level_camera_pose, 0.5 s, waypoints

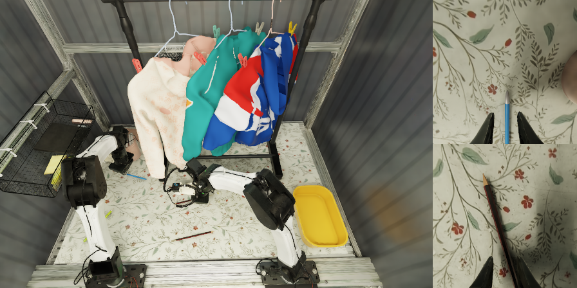R -100 858 411, -32 94 11, 3 -10 99, 27. L -445 848 543, -18 98 3, 27 2 96, 24. Camera 889, -1 77 64, 100 1 0
R475715353468594511503490599027 L389712386482598503527502596024

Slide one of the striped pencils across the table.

R474718354466593512503488599028 L389718386481598503528502596025
